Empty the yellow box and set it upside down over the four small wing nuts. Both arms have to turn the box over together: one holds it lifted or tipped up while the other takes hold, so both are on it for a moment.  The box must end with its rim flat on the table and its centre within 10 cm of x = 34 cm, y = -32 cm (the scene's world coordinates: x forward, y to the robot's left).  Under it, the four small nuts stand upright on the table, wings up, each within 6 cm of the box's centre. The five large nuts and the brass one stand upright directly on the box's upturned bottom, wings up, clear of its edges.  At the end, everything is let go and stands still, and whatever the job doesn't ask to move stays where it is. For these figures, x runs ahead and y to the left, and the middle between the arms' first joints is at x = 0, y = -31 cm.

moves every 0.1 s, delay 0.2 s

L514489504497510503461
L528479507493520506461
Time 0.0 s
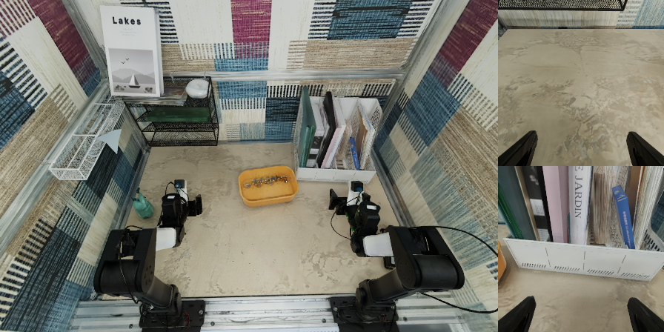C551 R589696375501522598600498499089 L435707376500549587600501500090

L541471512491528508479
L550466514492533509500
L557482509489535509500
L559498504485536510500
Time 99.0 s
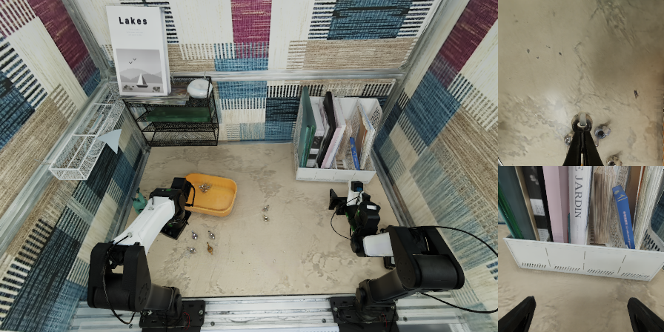C551 R589696375501522598600498499089 L428710337476597503538506592005

L500528510505502499500
L500515508505502499500
L499507506505502500500
L499504503503501500500
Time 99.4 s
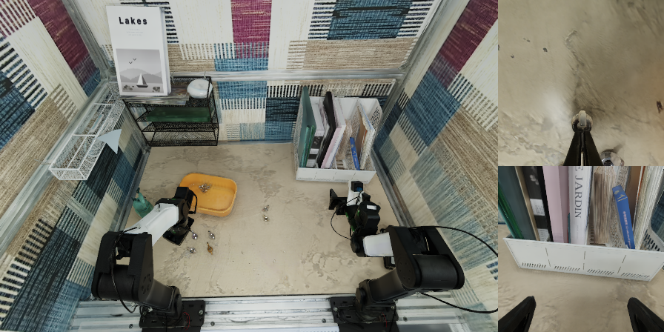C551 R589696375501522598600498499089 L429719338476597505539505592005

L499504499
L499504497
L499504496
L499502497
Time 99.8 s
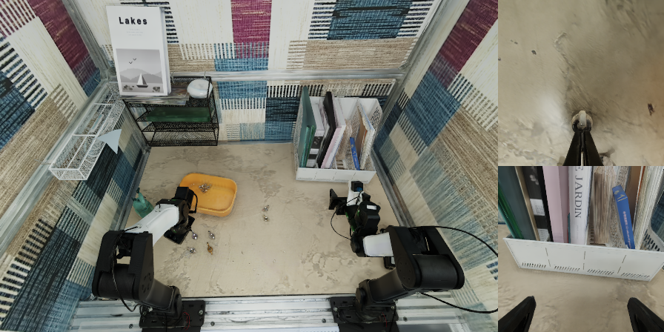C551 R589696375501522598600498499089 L429719340477597508540502592005

hold
hold
hold
hold
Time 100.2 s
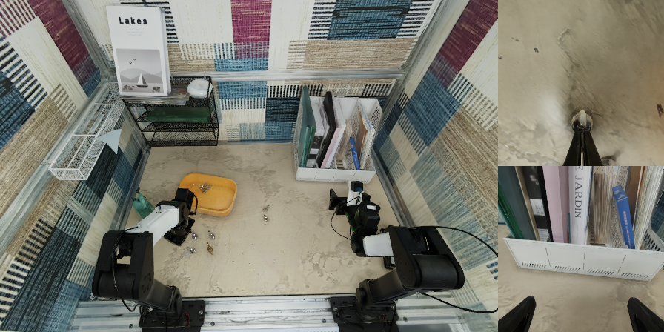C551 R589696375501522598600498499089 L429720339477597507540503592005

hold
hold
hold
hold
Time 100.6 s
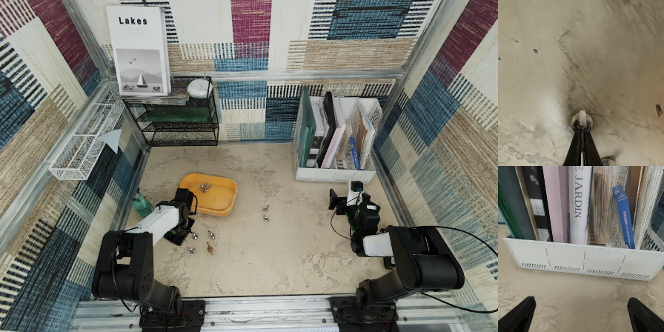C551 R589696375501522598600498499089 L429720339477597508540502591005

hold
hold
L499500500500500500520
L499500500500500500520
L500490500500500500513
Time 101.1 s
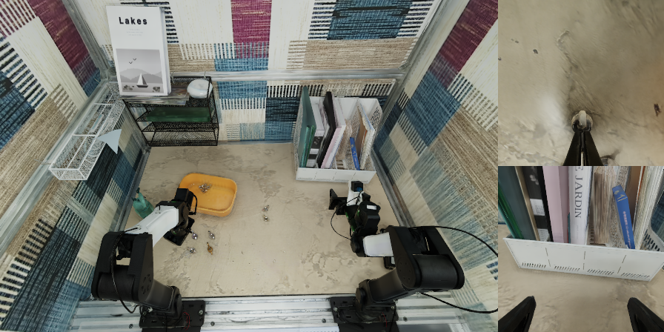C551 R589696375501522598600498499089 L429720339477597508540502592011

L500481500
L501460501501500498500
L501442503502499497500
L508443517502497495500
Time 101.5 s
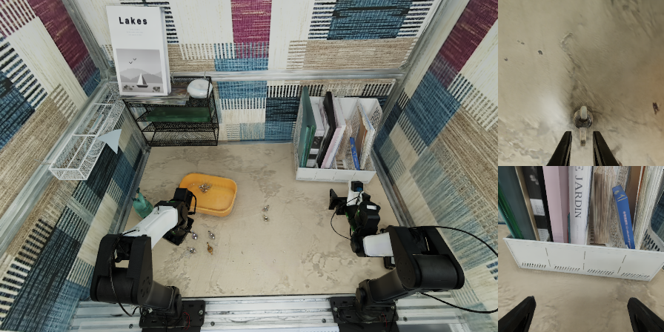C551 R589696375501522598600498499089 L428717339477597508540502592023

L514453527499497494500
L522478540496496493500
L526496547495496493500
L530505552496495493500
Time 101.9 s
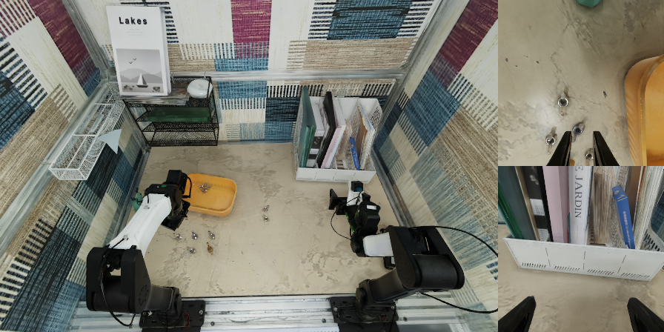C551 R589696375501522598600498499089 L430698350480597515538493592023

L531504556498495493500
L531501560501494492500
L531502560501495492500
L531506558500495492500
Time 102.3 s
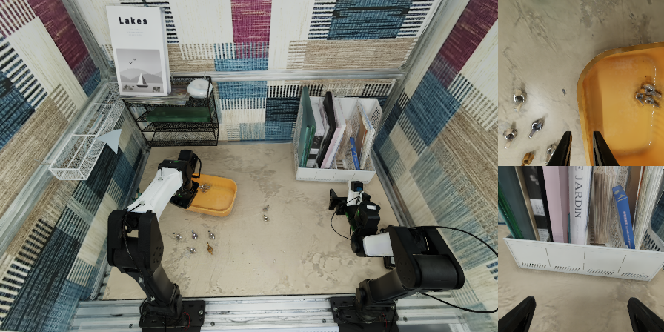C551 R589696375501522598600498499089 L437698367484598514535492593023

L532510557499495493500
L526525539498496494500
L519538521497497496500
L512533504495498497500
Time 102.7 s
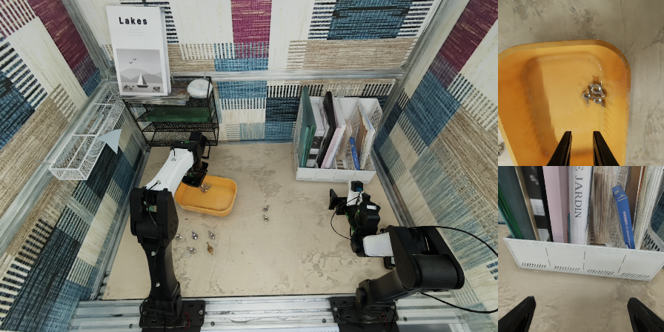C551 R589696375501522598600498499089 L445699391490598519530485594023

L509523503497498498500
L509514503
L508511502
L508510501
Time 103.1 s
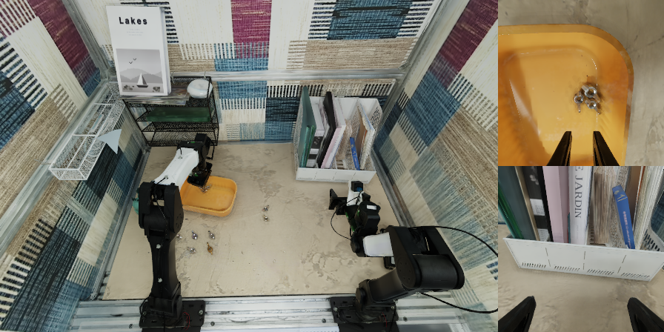C551 R589696375501522598600498499089 L446705391491598515529488595023

L508511501
L507510500
L505508500
L502503501
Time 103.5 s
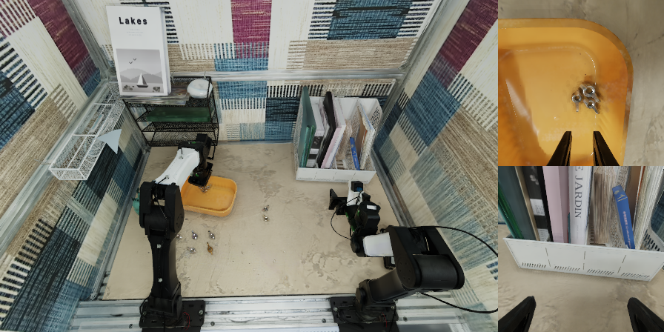C551 R589696375501522598600498499089 L447706391491599515528488595023

hold
L500498501
L500498501
L500498501
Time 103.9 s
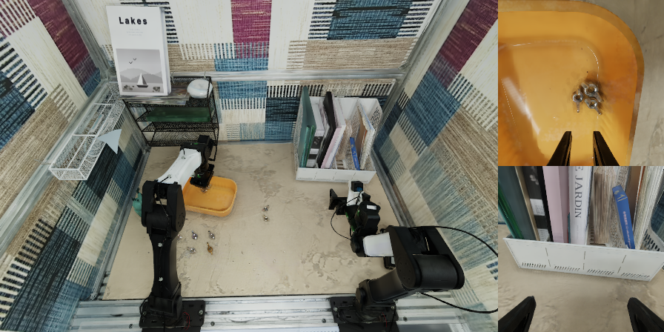C551 R589696375501522598600498499089 L448708391492599514528489595023

L500498501
L500498501
L500498501
L500498501
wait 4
L500506499
L500513499
L500519499
L500525497
L500526497
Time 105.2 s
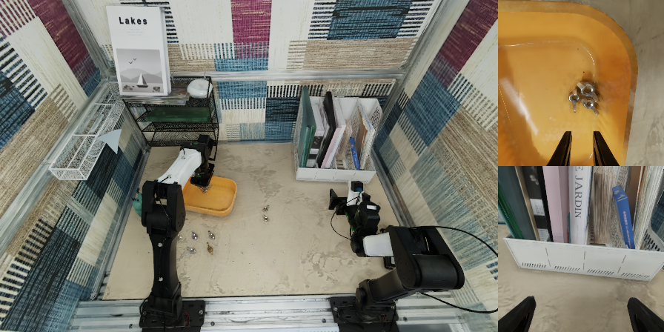C551 R589696375501522598600498499089 L449709392492599515528488595023

L500527498
L500528498
L500529497
L500522497
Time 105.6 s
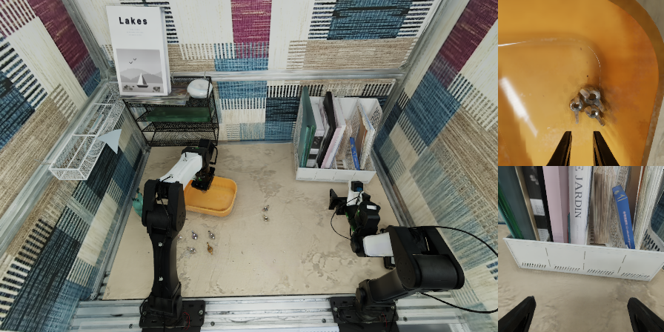C551 R589696375501522598600498499089 L449715392492599515528488595023

L500515497
L500509498
L500508497
L500508495
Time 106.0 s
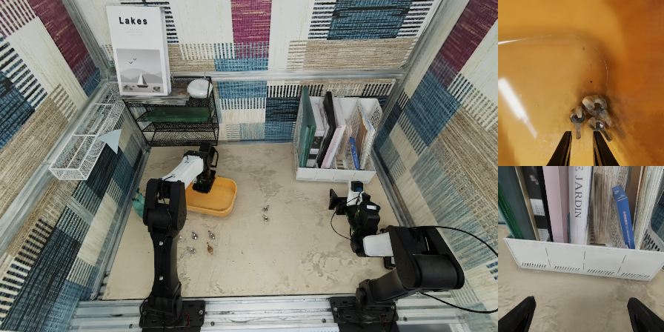C551 R589696375501522598600498499089 L449719392492599515528487595023

L500508495
L499506496
L500503498
hold
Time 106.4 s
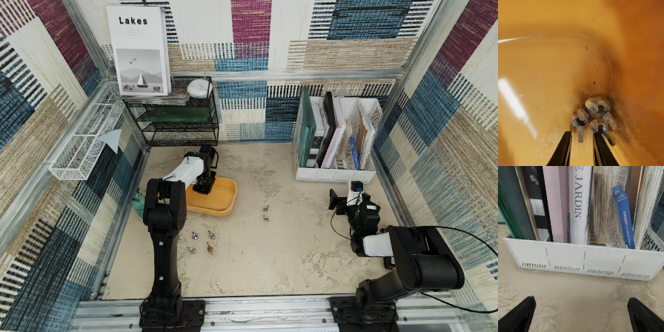C551 R589696375501522598600498499089 L449720391492599515528488595023

hold
L499500500500500500495
L499500500500500500495
L499500500500500500492
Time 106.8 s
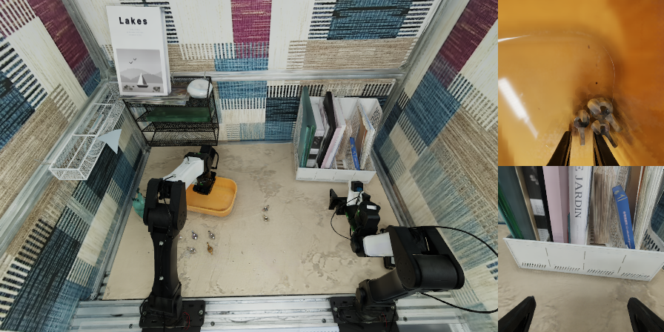C551 R589696375501522598600498499089 L449721391492599514528488595023

L499500500500500500492
L500500500500500500493
L500500500500500500495
L499500500500500500495
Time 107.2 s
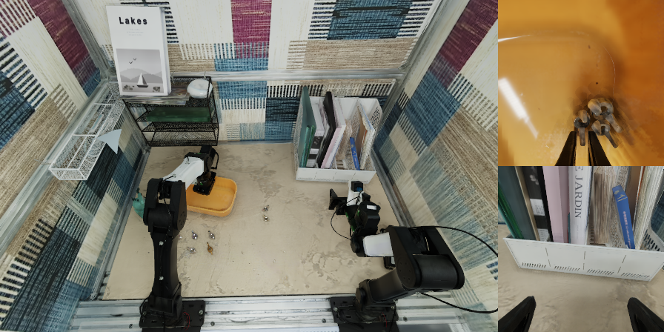C551 R589696375501522598600498499089 L449721391492599514528489595013

L500500500500500500495
L500500500500500500495
hold
hold
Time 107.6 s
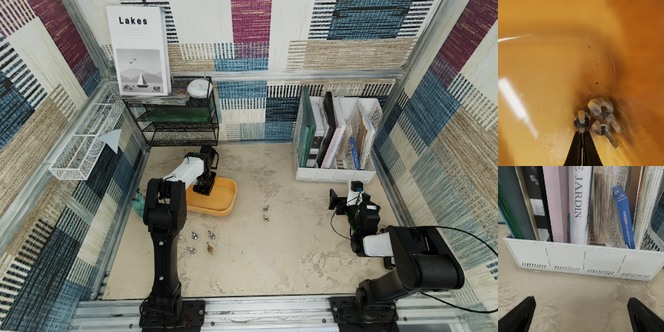C551 R589696375501522598600498499089 L449721391492599514528489595003

hold
L500500500500500500506
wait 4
L496494498
L492488497
L492469496500505500500
L494450496500510501500
L502432494499521502500
L510418496501530502500
L531432485500537502500
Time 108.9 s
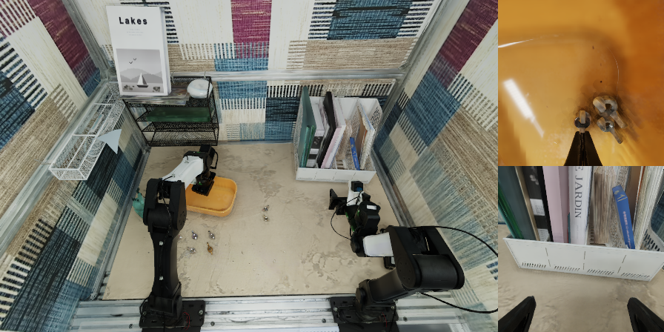C551 R589696375501522598600498499089 L448718390492599511533492594003

L548452472498540502500
L564473462496542503500
L568483462496541503500
L564486464497539503500
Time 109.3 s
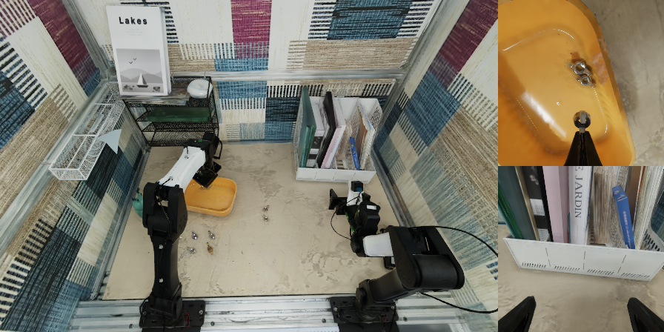C551 R589696375501522598600498499089 L461702386494599513566494575003

L560484468499537502500
L559482470500536502500
L560482470499537502500
L556491474500535501500
